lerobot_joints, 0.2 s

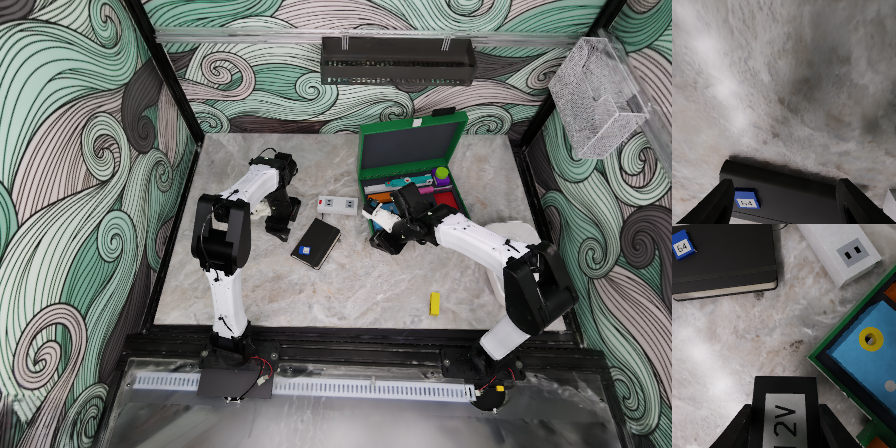R joints 34 95 63 -30 -12 -18, 306 -56 93, 26 42 -87, 83 -56 -2, 44. L joints -11 117 88 -66 6 -89, 351 212 51, -10 -9 -99, 97 -22 -8, 69. Camera -159 45 956, 50 3 -86, 3 -100 -1
{"right_j1.pos": 33.7, "right_j2.pos": 95.1, "right_j3.pos": 62.9, "right_j4.pos": -30.4, "right_j5.pos": -11.9, "right_j6.pos": -18.4, "right_grip.pos": 48, "left_j1.pos": -11.5, "left_j2.pos": 116.9, "left_j3.pos": 88.2, "left_j4.pos": -66.4, "left_j5.pos": 6.4, "left_j6.pos": -88.9, "left_grip.pos": 75}

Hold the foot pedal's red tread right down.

{"right_j1.pos": 35.3, "right_j2.pos": 90.9, "right_j3.pos": 58.9, "right_j4.pos": -34.1, "right_j5.pos": -7.6, "right_j6.pos": -13.2, "right_grip.pos": 34, "left_j1.pos": -11.0, "left_j2.pos": 106.0, "left_j3.pos": 80.3, "left_j4.pos": -63.4, "left_j5.pos": 2.6, "left_j6.pos": -85.8, "left_grip.pos": 75}
